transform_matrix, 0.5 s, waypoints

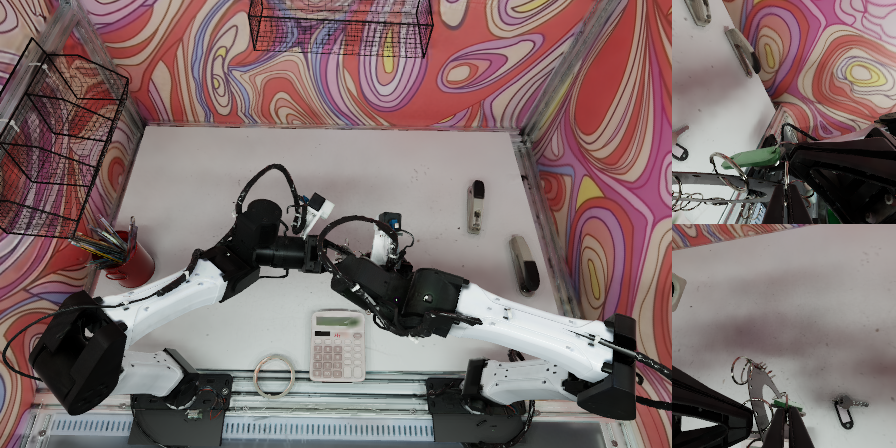R 207 -72 234, 76 14 -64, 2 -98 -20, 2. L 211 -33 225, 2 -97 -22, -39 -21 90, 2. Camera -123 -5 932, 50 0 -87, 1 -100 1
right matrix: 0.654 0.019 0.756 0.207 -0.136 -0.980 0.143 -0.072 0.744 -0.197 -0.639 0.234; gripper: 0.002
left matrix: 0.922 -0.387 0.022 0.211 -0.066 -0.212 -0.975 -0.033 0.382 0.897 -0.221 0.225; gripper: 0.002

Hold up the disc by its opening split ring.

right matrix: 0.639 0.011 0.769 0.209 -0.144 -0.981 0.133 -0.071 0.756 -0.196 -0.625 0.238; gripper: 0.000
left matrix: 0.920 -0.390 0.026 0.211 -0.062 -0.211 -0.975 -0.033 0.386 0.896 -0.219 0.225; gripper: 0.000
